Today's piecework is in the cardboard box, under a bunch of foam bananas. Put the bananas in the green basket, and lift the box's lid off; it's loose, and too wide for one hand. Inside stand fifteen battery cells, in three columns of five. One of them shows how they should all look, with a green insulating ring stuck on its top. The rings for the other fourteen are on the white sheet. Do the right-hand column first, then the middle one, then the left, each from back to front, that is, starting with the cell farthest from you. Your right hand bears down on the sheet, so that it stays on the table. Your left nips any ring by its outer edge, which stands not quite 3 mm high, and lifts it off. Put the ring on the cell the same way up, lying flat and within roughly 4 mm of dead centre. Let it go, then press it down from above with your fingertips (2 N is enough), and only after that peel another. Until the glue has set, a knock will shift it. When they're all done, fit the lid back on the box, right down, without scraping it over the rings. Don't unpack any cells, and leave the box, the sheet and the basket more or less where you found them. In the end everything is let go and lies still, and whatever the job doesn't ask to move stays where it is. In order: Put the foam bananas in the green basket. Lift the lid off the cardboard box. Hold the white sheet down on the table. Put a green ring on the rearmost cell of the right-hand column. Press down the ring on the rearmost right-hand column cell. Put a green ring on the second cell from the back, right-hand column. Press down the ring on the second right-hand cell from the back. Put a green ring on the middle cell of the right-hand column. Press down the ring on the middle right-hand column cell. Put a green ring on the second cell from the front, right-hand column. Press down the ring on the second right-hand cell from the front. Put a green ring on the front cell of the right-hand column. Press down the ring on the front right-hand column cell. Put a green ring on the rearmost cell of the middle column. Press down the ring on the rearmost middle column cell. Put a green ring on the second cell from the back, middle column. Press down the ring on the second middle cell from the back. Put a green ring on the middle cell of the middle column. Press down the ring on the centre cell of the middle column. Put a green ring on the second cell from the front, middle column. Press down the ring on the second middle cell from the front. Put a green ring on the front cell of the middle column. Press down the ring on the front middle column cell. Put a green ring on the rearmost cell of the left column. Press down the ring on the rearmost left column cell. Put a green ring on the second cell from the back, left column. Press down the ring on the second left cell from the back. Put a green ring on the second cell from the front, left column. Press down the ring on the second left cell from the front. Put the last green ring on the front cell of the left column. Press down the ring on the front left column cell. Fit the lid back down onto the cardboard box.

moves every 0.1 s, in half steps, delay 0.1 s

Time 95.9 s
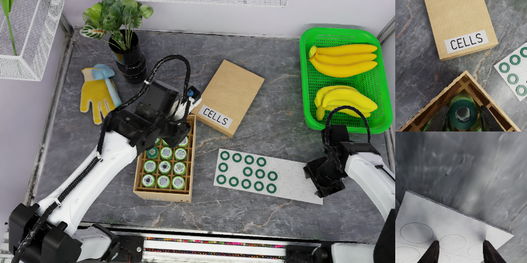C570 R586724283498599487536488407050 L489686319538585535569500427037

R504504502 L500428498519500489500
R504506502 L498452496512500493500
R504506502 L500486498504500498480
R504506502 L500504496498500502480
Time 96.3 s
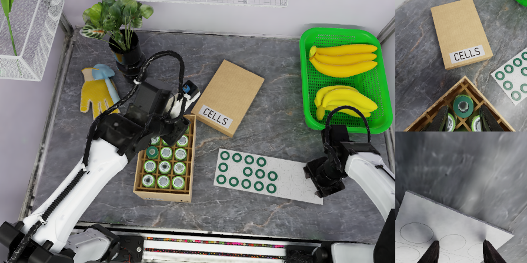C570 R586724283498599487536488407050 L489676320542580543569503427027

R504504502 L500506496498500502489
R504504502 L498506496
R504504502 L496506498
R504506502 L498506498
R504506502 L496526494492500505500
R504504502 L493544492487500509500
R504506502 L493560492483498511500
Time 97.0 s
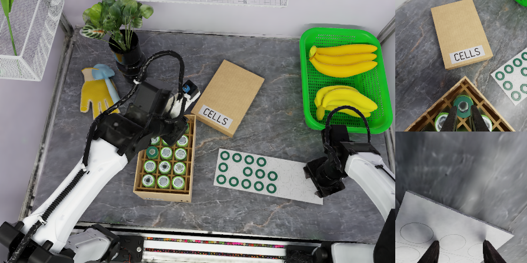C570 R586724283498599487536488407050 L489677320542580543569502427017

R504506502 L493570488479500514500
R504504502 L491564489481498511500
R504506502 L489552489485498509500
R504504502 L491540491488498507500
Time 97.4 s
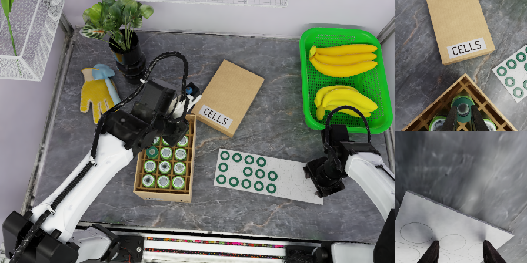C570 R586724283498599487536488407050 L488683319539584537569500427017

R504504502 L493536490490500507500
R504504502 L493538490490500507500
R504506502 L491542491488498507500
R504506502 L491538491490498507500
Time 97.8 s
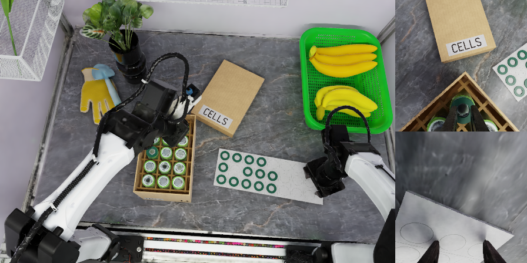C570 R586724283498599487536488407050 L488684319539585536569500427017

R504504502 L493532492490498507500
R504506502 L493528492492500505500
R504506502 L493526492492498505500
R504504502 L493524492492498505500
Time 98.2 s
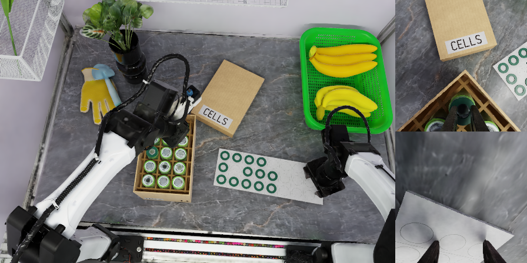C570 R586724283498599487536488407050 L488686319538586535569499427017

R504506502 L493524492492500505500
R504506502 L494522494494500504500
R504504502 L494518494494500504500
R504504502 L495514492
R504504502 L496514494
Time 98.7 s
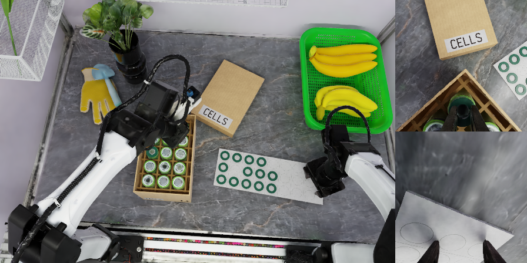C570 R586724283498599487536488407050 L488687319538586534569499427017

R504506502 L496514494
R504506502 L496512494
R504506502 L496512494
R504506502 L496512494
R504504502 L502484502506500498500
R504504502 L507456510515500491500
R504506502 L505436508519500489500
R504504502 L502420506523500486500
R504506502 L506408500521496488521
R504506502 L512400495519494489521
R504506502 L567410491519496489511
R504506502 L623420489521500484500
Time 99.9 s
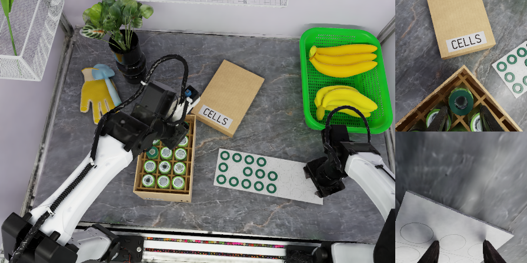C570 R586724283498599487536488407050 L489681317537585537570501428037

R504506502 L665454481521508480500
R504504502 L675490487516508479500
R504504502 L652532498514506479500
R504504502 L635552506516506477500
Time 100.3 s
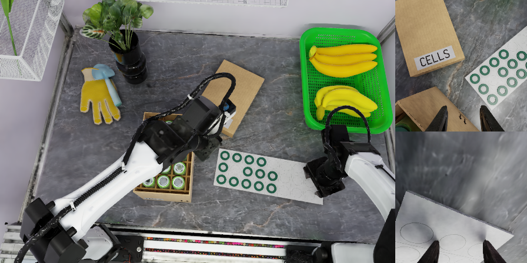C570 R586724283498599487536488407050 L511685309541585533562501422037

R504506502 L607568508514506477500
R504506502 L591574507512506479500
R504504502 L577564508511506481500
R504504502 L571554509511504483500
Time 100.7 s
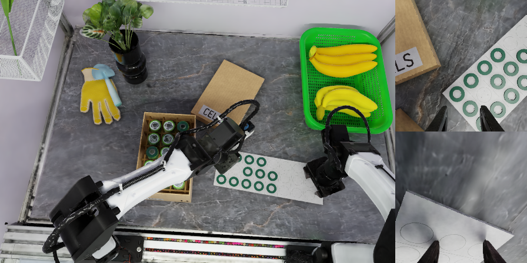C570 R586724283498599487536488407050 L523709305541587528558499418037

R504506502 L557536512509502487500
R504506502 L545528513505502492500
R504506502 L537512515505500492500
R504504502 L531502518505498492500
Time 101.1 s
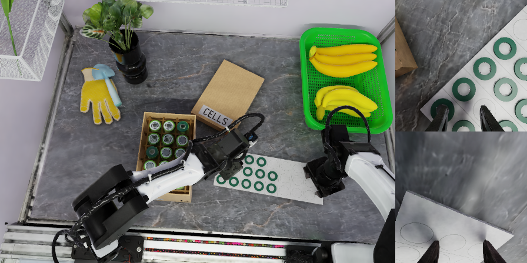C570 R586724283498599487536488407050 L525721303538589525556499417037

R504504502 L533484518507498487500
R504506502 L533470518509500485500
R504504502 L533466518509500485500
R504506502 L533466518509500485500
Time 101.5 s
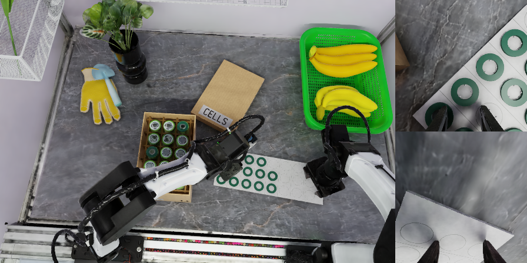C570 R586724283498599487536488407050 L525724303537590525557499418037

R504506502 L534466519511500485500
R504506502 L533466518511500485500
R504504502 L531466518509500487500
R504506502 L525470514507500489500
R504506502 L519476511505500492500
R504504502 L510486505
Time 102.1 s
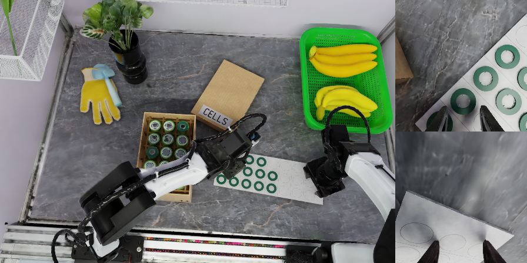C570 R586724283498599487536488407050 L529721305541587527556499417037

R504504502 L502492500
R504506502 L500494498
R504506502 L498496498
R504504502 L498496500
R504506502 L498496500
R504504502 L498496500
R504506502 L498496500
R504506502 L498496500
R504506502 L498496500
R504506502 L498496500
R504504502 L498496500
R504504502 L498496500
R504506502
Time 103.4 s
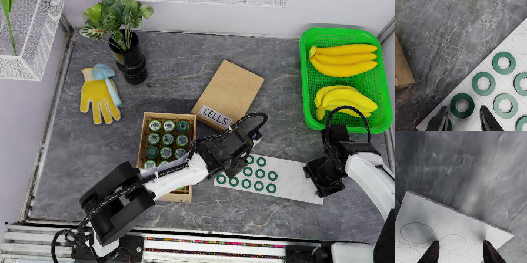C570 R586724283498599487536488407050 L530720305543586528556499417037

R504504502
R504506502
R504506502
R504506502 L498510498498500502500
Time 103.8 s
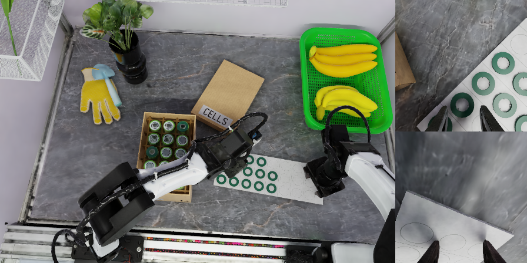C570 R586724283498599487536488407050 L530719305543586528556499417037

R504506502 L496516498496500504500
R504506502 L496522498496500506500
R504504502 L496530498496500506500
R504504502 L498530500496500506500
R504506502 L498530500496500506500
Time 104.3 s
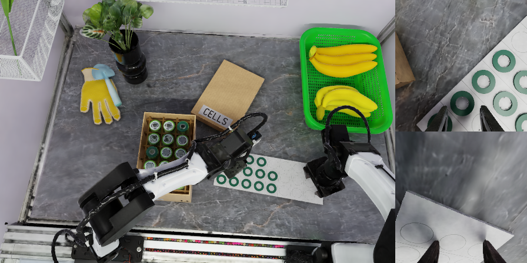C570 R586724283498599487536488407050 L529720305542586528556499417037

R504504502 L498534500494500506500
R504504502 L498540498495500508500
R504506502 L498538498495500508500
R504506502 L496536498494500506500
R504504502 L498530500496500506500
R504504502 L498528500496500504500
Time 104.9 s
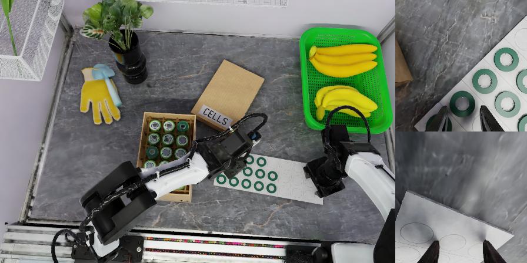C570 R586724283498599487536488407050 L529721305541587527556499417037

R504506502 L498528500496500504500
R504506500 L498528500496500504500
R504504502 L498524500
R504504502 L500514502
R504506502 L500508500
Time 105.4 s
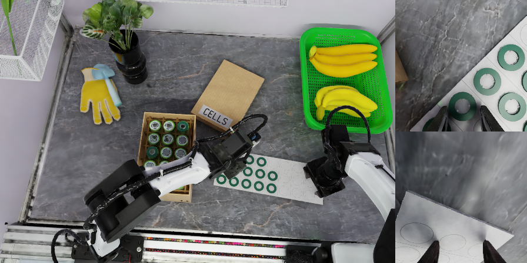C570 R586724283498599487536488407050 L529724305540588526556499417037

R504504502 L498508498
R504504502 L498506498
R504506500 L498506498
R504506502 L498506498
R504506502 L498506498
R504506502 L498506498
R504504502 L498506498
R504506500 L498506498
R504506502 L496506498
R504504500 L496506498
R504504502 L498506498
R504506502 L498504496498500502488
R504506502 L498504496498500502488
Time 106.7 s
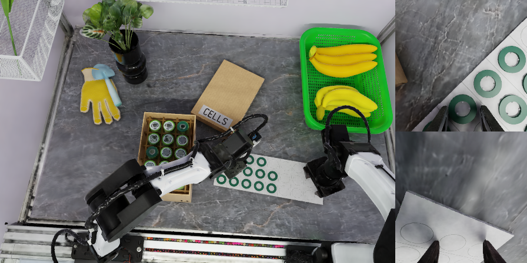C570 R586724283498599487536488407050 L529724306540588527557500418032

R504506500 L498506494498500502493
R504504500 L496506496
R504504500 L494506496
R504504500 L494506498
R504506500 L501490512502498498506
R502504502 L510472523506496494500
R504506500 L512456527507496491500
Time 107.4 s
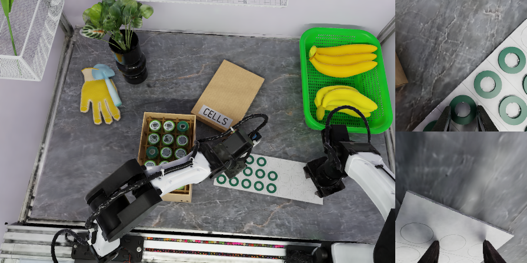C570 R586724283499599487536488407050 L530724305540588527556499417029

R504504500 L517442533511496487500
R502506500 L501430518502498498500
R502506500 L486418505495500508500
R504506500 L464378505495500508500
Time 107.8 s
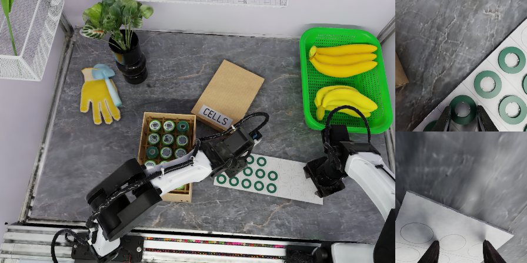C570 R587724283499599487536488407050 L530721306538589524557499418029

R502506500 L442350502498498506500
R502506500 L416330498504496500500
R502504500 L406312499509494491500
R502504500 L400316500513494487500
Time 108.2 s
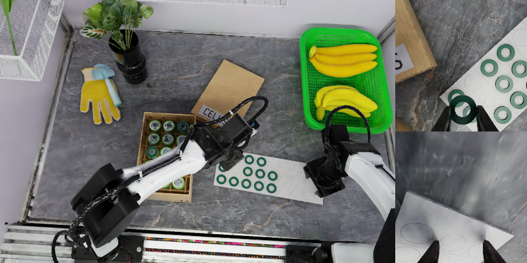C570 R587724283499599487536488407050 L522706307533591524559499419029

R502506500 L396328498515494485500
R502506500 L398356500517492485500
R502504500 L400376500519492483500
R502506500 L404420497519492485500
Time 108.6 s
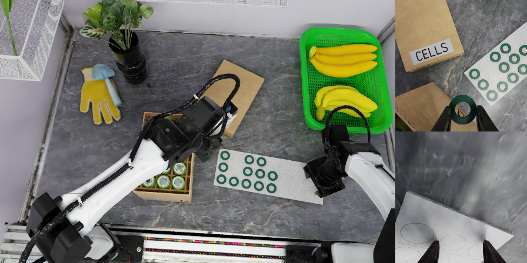C570 R587724283499599487536488407050 L506684309537587532564500423029

R502506500 L405460493515492487500
R502504500 L423500488508494493500
R502504500 L445512494504498496500
R502504500 L472506498504500496500
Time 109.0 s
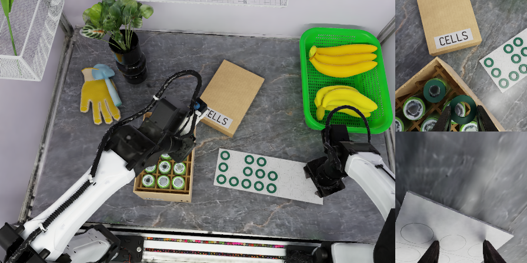C570 R587724283499599487536488407050 L491682308536586536570501428029

R502504500 L484498501504502496500
R502504500 L494484502508502493500
R502504500 L498478504510502493500
R502506500 L500478502510502493500
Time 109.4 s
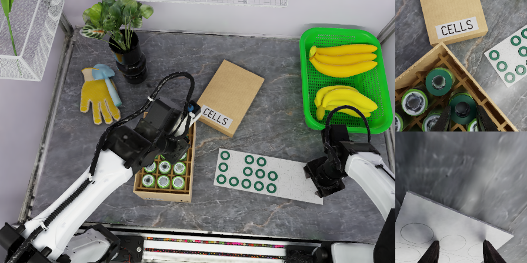C570 R587724283499599487536488407050 L488686308534588533570500429029

R502504500 L502476502510502493500
R502504500 L502476502510502493500
R502504500 L500476502510502493500
R502504500 L500478502510502493500
R502504500 L500480502508502493500
R502506500 L500486502506502496500
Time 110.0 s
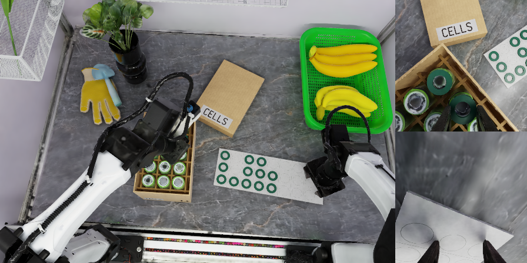C570 R587724283499599487536488407050 L488684308536586535570500428029

R502504500 L502494502
R502504500
R502504500
R502506500
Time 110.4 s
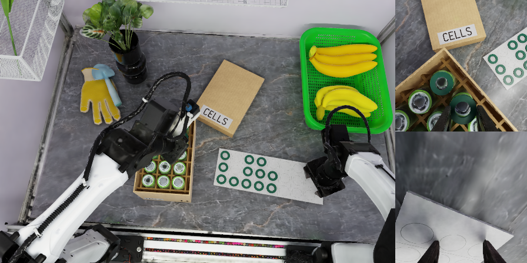C570 R587724283499599487536488407050 L488683308537585537569501428029

R502504500 L498508498498500502500
R502504500 L498516498496500502500
R502506500 L498516498
R502504500 L496518500494498502500
R502504500 L496518502494498504500
R502504500 L498518502494498504500
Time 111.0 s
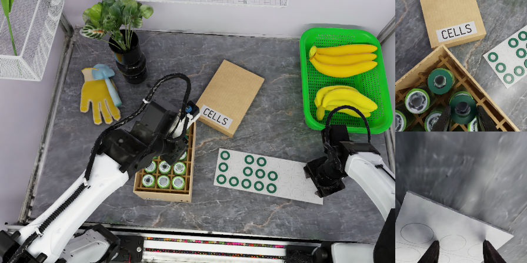C570 R587724283499599487536488407050 L487684308537586536569500428029

R502504500 L498520500494498504500
R502506500 L498522500494498504500
R502504500 L498524500494498504500
R502504500 L498524500492498505500
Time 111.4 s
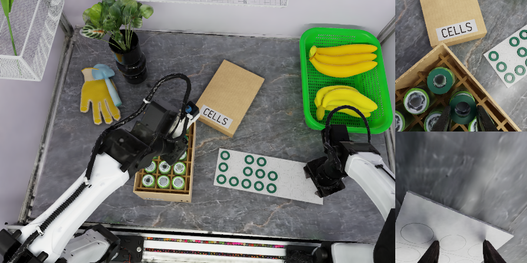C570 R587724283499599487536488407050 L487685308536586535569500428029

R502504500 L498520502494498504500
R502504500 L498518502494498504500
R502504500 L498514502
R502504500 L498514502
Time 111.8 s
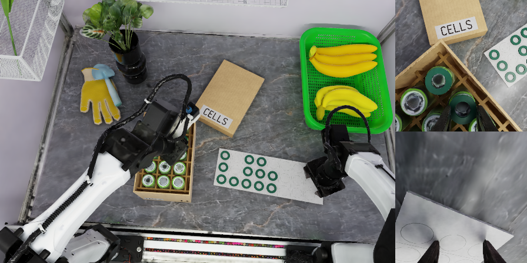C570 R587724283499599487536488407050 L487686308536587534569500428029

R502504500 L498512502
R502504500 L498512502
R502504500 L498510502
R502504500 L498506500
R502504500 L498506500
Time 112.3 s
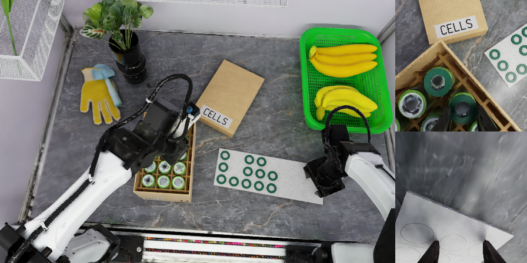C570 R587724283499599487536488407050 L487687308535587534569500428029

R502504500 L498506498
R502504500 L496506498
R502504500 L496506498
R502504500 L496506498
R502506500 L496506496
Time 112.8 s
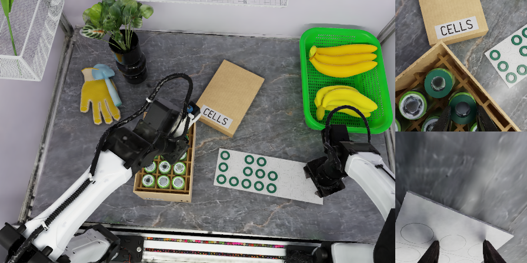C570 R587724283499599487536488407050 L487687308535587534570500428029

R502504500 L496506496
R502504500 L500492502502500498500
R502504500 L505478510508500495500
R502504500 L505478510508500495514
R502504500 L505480510508500495508
R502504500 L503480508508500495500
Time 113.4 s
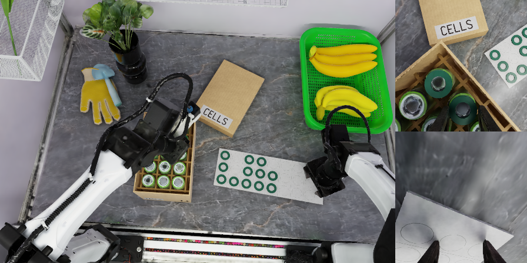C570 R587724283499599487536488407050 L487687308535587533570499428037

R502504500 L505478508508500495500
R502504500 L505476508508500495500
R502504500 L505476508508500495500
R502504500 L505478508508500495500
R502504500 L504448506515500489500
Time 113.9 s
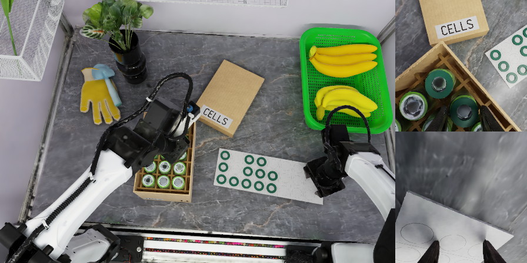C570 R587724283499599487536488407050 L487687309535587534570500428037

R502504500 L502418504523500484500
R502504500 L502426502521500486500
R502504500 L500448500515500491500
R502504500 L500482498506500496479
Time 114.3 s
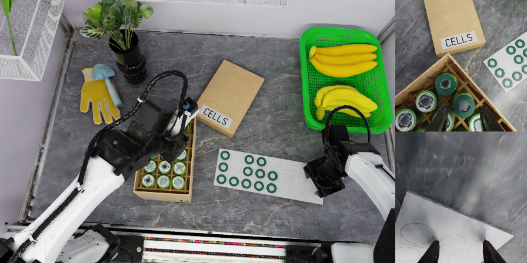C570 R587724283499599487536488407050 L488678309540582541570502428037

R502504500 L500500498500500500479
R502504500 L502502498500500500489
R502504500
R502504500
